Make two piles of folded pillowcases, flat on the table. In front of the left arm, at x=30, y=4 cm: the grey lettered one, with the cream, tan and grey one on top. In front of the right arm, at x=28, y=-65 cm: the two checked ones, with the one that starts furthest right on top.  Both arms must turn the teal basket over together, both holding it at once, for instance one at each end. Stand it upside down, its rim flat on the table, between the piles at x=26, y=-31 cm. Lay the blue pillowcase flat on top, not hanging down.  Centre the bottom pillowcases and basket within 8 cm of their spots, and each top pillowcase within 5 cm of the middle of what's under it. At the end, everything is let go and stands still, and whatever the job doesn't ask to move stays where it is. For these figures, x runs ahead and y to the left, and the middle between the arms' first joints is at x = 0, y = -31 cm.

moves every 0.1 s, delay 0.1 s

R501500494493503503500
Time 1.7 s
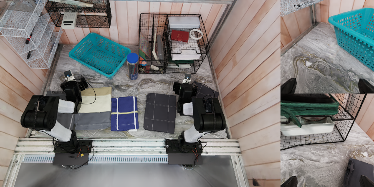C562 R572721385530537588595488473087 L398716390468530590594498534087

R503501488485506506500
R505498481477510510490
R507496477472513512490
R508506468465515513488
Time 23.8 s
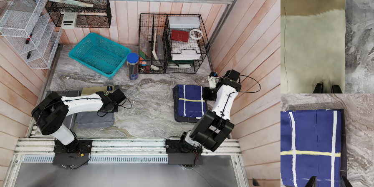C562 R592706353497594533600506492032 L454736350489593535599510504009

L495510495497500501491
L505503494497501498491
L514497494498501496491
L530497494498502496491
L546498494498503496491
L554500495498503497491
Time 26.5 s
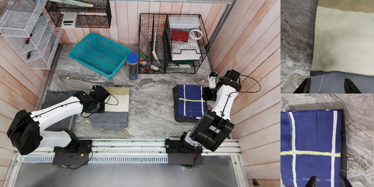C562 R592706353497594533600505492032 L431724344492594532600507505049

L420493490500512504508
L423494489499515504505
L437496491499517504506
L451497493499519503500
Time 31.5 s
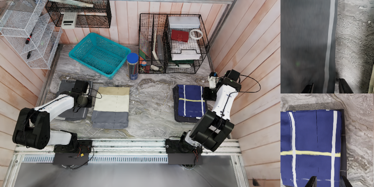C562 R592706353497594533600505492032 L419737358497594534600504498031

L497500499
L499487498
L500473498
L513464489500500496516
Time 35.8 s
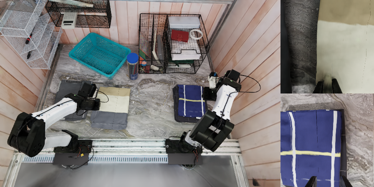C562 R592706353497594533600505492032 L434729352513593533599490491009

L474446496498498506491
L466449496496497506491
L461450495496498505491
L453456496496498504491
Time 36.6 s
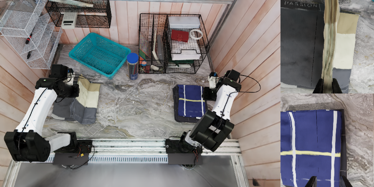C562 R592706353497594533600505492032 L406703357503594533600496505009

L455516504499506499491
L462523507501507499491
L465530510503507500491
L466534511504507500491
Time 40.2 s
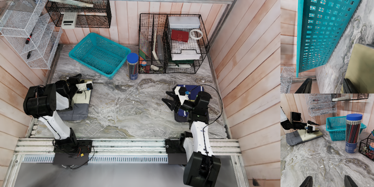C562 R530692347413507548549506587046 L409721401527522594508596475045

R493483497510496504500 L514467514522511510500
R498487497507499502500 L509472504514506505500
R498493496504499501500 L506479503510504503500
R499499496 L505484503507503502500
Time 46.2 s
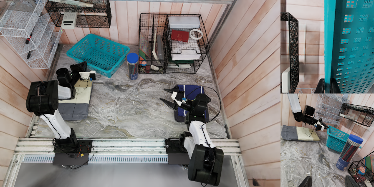C562 R529689347411501545542464583046 L416704412537511592503599487007

R500499499537500483500 L479455473505519488494
R500499499537500483500 L483456466505524489494
R500499499537500483500 L494456454508527493494
R500499499537500483500 L504456443511528498494
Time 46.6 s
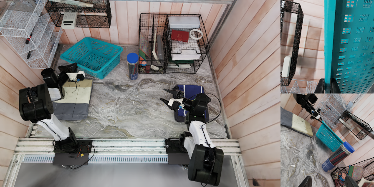C562 R529689348411501545531428563046 L403700403546512588516596478007

R500499499537500483500 L519456435515527503494
R500499499537500483500 L527455431519525507494
R500499499537500483500 L532454433522523511494
R500499499537500483500 L532454435525520514494
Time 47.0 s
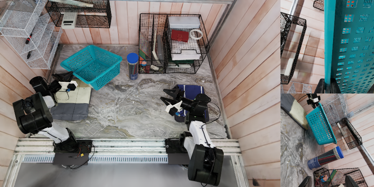C562 R529689348411501545519410538046 L404697386558509581520595475007

R500499499534500485500 L534456438526518516494
R500499499530500486500 L537461440525517516494
R500499499521500490500 L541464443523518515494
R500500499513500494500 L543468444521519514494
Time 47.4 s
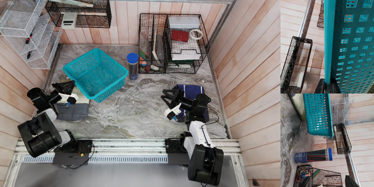C562 R529688348411501545503400506046 L415691365568503574512598485007

R500500500506500497500 L547471449519521512494
R500500500503500499500 L550475452517523510494
L550479462514526508494
L550481469512527507494
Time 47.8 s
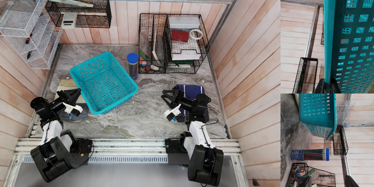C562 R529688348411500545500400501046 L428687351580499560507600493007

L547483480513527507494
L544485489513525506494
L542486499514524505494
L541486508516522504494
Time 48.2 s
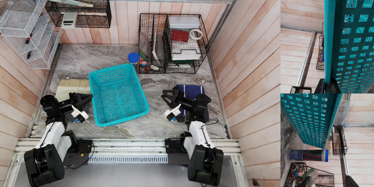C562 R529688348411500545500400500046 L444690345594501534505599484007

L538483513519518503494
L535479514523516502494
L522471510527510502494
L510466507528506501494
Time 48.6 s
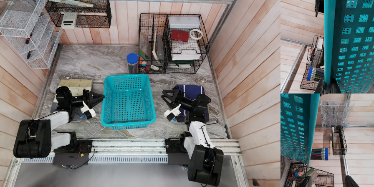C562 R529688348411500545500400500046 L455696347598504519502597474007

L503466503527503500494
L501467501524504499494
L501467501524504499494
L501468500523504499494
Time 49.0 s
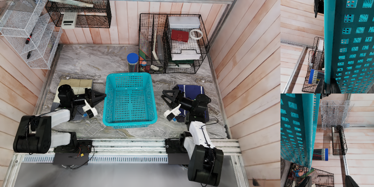C562 R529688348411500545500400500046 L456695349598503519501598479007

L502472499520504500494
L501478497516504500494
L501485497512503500494
L500493498508501500494
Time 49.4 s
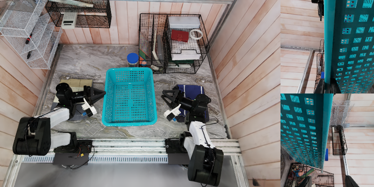C562 R529688348411500545500400500046 L456689349599500516501600492007

L500496500506500500494
L500498501504499500494
hold
L500501502
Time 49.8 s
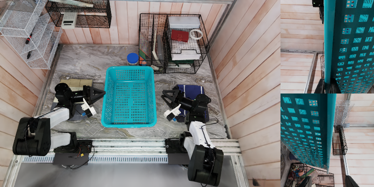C562 R529688348411500545500400500046 L456687348599499514501600499007

L500502502
L500503502
L500503501
L500502501
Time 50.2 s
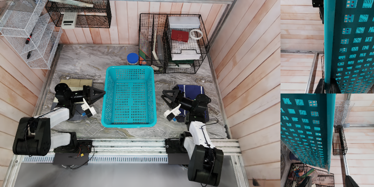C562 R529688348411500545500400500046 L456687348599499514501600499007

hold
hold
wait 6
R494500499500494500500
R487501499500487500500
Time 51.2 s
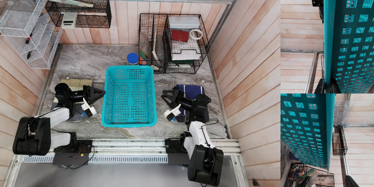C562 R529688348411500545500400500046 L456687349599499515501600499007

R479500498501480500500
R476494499504477499500
R478487499508481499500
R480484499511485499500
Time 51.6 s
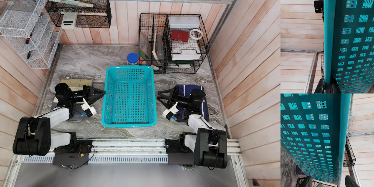C562 R521691348403502525501400508046 L456687349599499515501600498007

R488489499508491500500
R494492500507495500500
R499492501506498500460
R500492501505498500460
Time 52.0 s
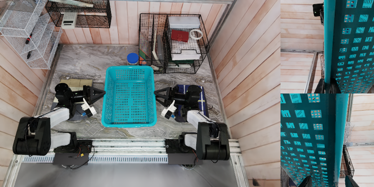C562 R518691348402501519500400505036 L456687349599499515501600498007

R500493502504498500475
R500494501503499500494 L500498500
R500495501503499500495 L500498500
R500495500503499500495 L500498499
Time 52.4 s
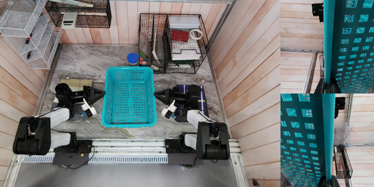C562 R518690348402501519500400503006 L456688349599499515501600497007

R500496500 L500498499
R500497500
R500498500
hold
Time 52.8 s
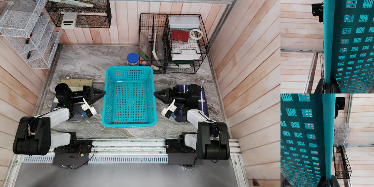C562 R518689348402500518500400502006 L456688349599499515501600498007

hold
hold
R500499499496499500506 L500499500494500499506
R500499499491499501500 L500499500489500499500
R500498499481499501500 L500499500479501498500
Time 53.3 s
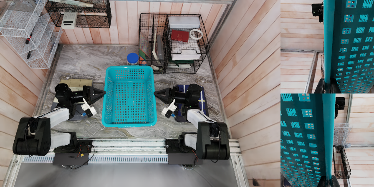C562 R518688348402500518500400502006 L456687349599499516501600498007

R499499498472499502500 L500499500471501497500
R500498498463500503500 L500499501462501496500
R500500497456500503500 L500500500455501496500
R500501497451501503500 L500500500450501496500
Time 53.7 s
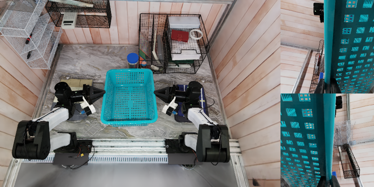C562 R518687349401502517502403524007 L456686349599501516503597476007

R500501497448501503500 L500500500447501495500
R500505496445501503500 L500504499444500495500
R500508496443502503500 L500507499442500495500
R500509495443502503500 L500507498442500495500
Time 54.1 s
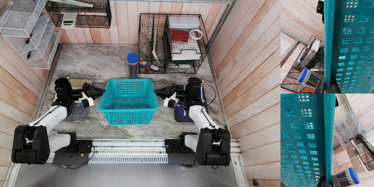C562 R518686349401505515507426567007 L456686349599505514506574433007

R500508496443502502500 L500506499443499496500
R500508496444502502500 L500506498443499496500
R500509496443502502500 L500507498442498496500
R500511494442503501500 L500508498441498496500
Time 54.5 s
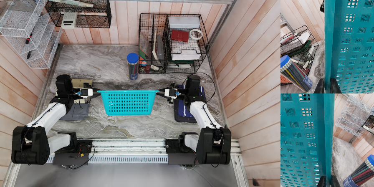C562 R518686349401508514510460591007 L456686350599508513508540409007

R500511494442503501500 L500509498441498496500
R500510494443504501500 L500508498442497497500
R500511494443504500500 L499509498442497497500
R500517494444504500500 L499515498443496498500
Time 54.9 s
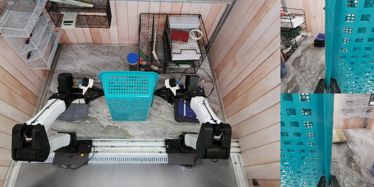C562 R518687348401511511513514598007 L456687349599512509511486402008

R500523495444504499500 L499522498443496498500
R500527495445504498500 L499526498444495499500
R500527496447505498500 L499526500446495499500
R500526499449505497500 L499524504448495499500
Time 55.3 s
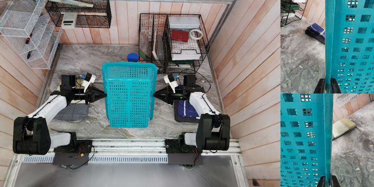C562 R518692348401513508514555582007 L456693349599515506513445418008

R500526502450505497500 L499525508449495500506
R500532504451504497500 L499530509450495500500
R499536505453504497500 L499535509452495501500
R499537503456504497500 L499536507455495501500
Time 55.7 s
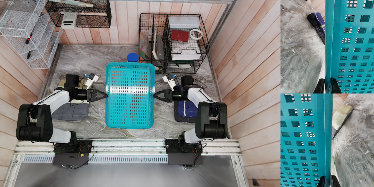C562 R518701351401515505516589543007 L457702352599517502516411457008

R500536503460504496506 L499535507459495501500
R499530502466503496500 L499529507466496502500
R499526502472502496500 L499524507471496502500
R500531500482502494500 L498529505481497505500
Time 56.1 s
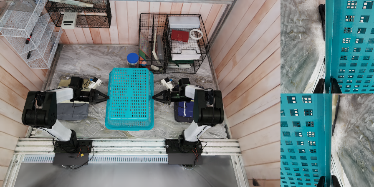C562 R518710353401517503517598512008 L457711353598518499518402488008

R500538497489501491500 L498537502487498508500
R500543495493500487500 L498543501492498511500
R501547493495500484500 L498545500495499514500
R502545492497500481500 L497542498496499517500
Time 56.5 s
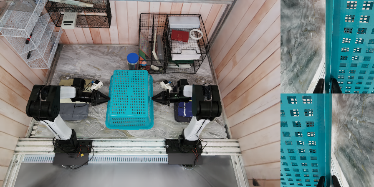C562 R518718354402521503521598501008 L456719355597523499523403499009

R502543491497500479500 L497540496496499519500
R502538491497499478500 L497537495496499521500
R503536491497499477500 L497535494495499522506
R503532490497500478500 L497531494495499521500
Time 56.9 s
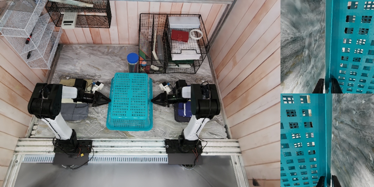C562 R518726355406535503535594501009 L456728355593536500536407498010

R503528490497500479506 L497527493495500519500
R503524490497500480500 L498520493496500516500
R504519490498500481500 L498515493496500514500
R506514491499500482514 L498509494496500510500
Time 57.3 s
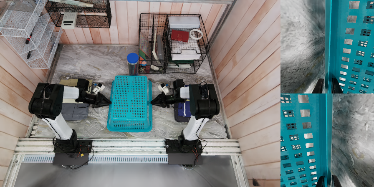C562 R518732354414550502550586498010 L455735355585553500553415499011

R507512491499499482507 L499505494497500507500
R512509491498500484506 L498503495497500504500
R518506491497500487500 L499500495
R524499492497501483500 L499500495497500501500
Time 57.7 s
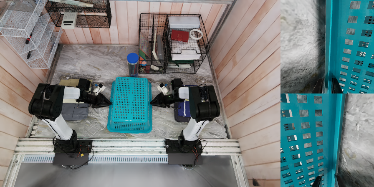C562 R519734354420561502561580501020 L455736355582558500557418499011

R527492490497500479500 L499500495497500501500
R531474490498500474508 L499500495
R534462489497500470508 L500500497
R543463488499502465513 L500501497
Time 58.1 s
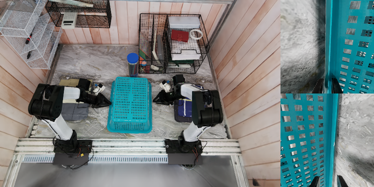C562 R524727356430572505572570502025 L455736355582558500558418499011

R552470485499505461509 L500501497
R562487484501508459514 L500501497
R567498487503510458510 L500501498
R570503492507511459514 L500501498
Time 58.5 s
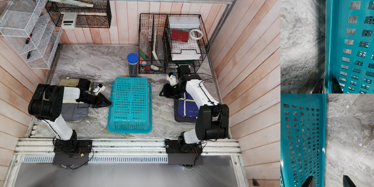C562 R537714358460590516591541502045 L455736355581558499558419500011

R571502498510511459509 L500501498
R568502499511511462511 L500501498
R563504500510510465507 L500501498
R546506497505507474500 L500501498
